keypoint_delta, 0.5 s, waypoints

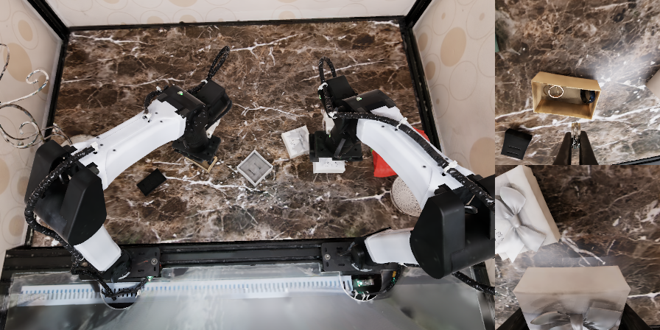R 197 718 248, 0 100 -1, 100 0 0, 76. L -132 734 256, -3 100 -4, 92 1 -38, 8. Camera 811, -1 95 30, 100 1 0

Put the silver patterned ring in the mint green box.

R501500500503501499494501499 L494506503500500503512501507
